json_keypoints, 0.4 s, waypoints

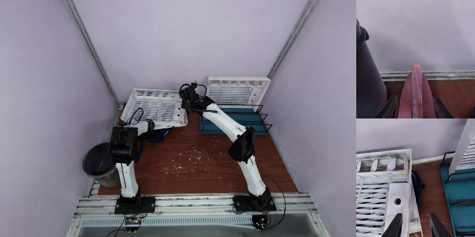R 514 8 239, 78 3 -62, -9 -98 -16, 33. L 338 427 118, 4 96 -28, 100 -4 0, 42. Camera -116 77 861, 63 0 -78, -1 -100 -1
{"right": {"points": [419.7, 4.5, 314.0, 516.2, 33.9, 243.8, 511.2, -18.3, 235.2]}, "left": {"points": [333.3, 311.8, 151.7, 369.3, 425.4, 118.1, 307.6, 428.2, 118.0]}}

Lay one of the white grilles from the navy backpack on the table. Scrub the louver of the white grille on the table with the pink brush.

{"right": {"points": [417.8, 23.1, 294.4, 510.1, 52.9, 218.8, 503.6, -0.1, 209.3]}, "left": {"points": [333.1, 312.0, 153.1, 368.9, 425.6, 119.1, 307.5, 428.3, 119.0]}}
